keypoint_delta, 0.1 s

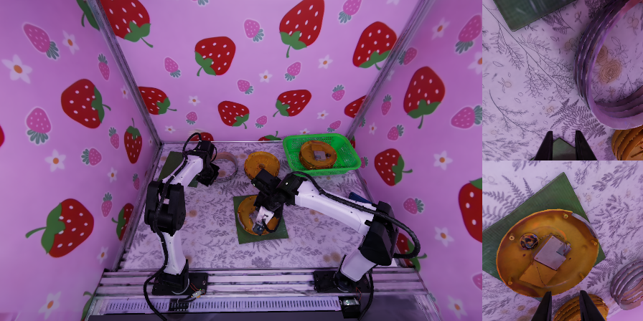R 80 728 344, -27 96 12, -87 -30 39, 25. L -138 784 531, 12 97 23, 50 -26 83, 20. Camera 874, 0 77 64, 100 0 0

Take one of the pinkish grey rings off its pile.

R499492500492500501485493503 L491502519508491518508499511
